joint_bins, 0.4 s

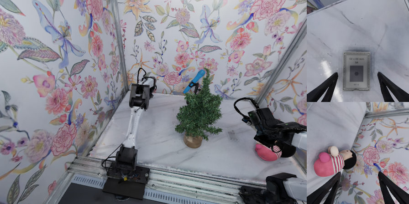R joints 23 53 34 -39 56 -39, 241 -358 174, 60 -66 -46, 32 -33 89, 82. L joints -1 150 136 -65 -22 -66, 546 368 35, 19 41 -89, 92 -39 2, 90. Camera -261 136 653, 79 14 -59, 18 -98 0

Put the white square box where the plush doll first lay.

128 128 128 128 128 128 225 128 129 130 127 128 129 242
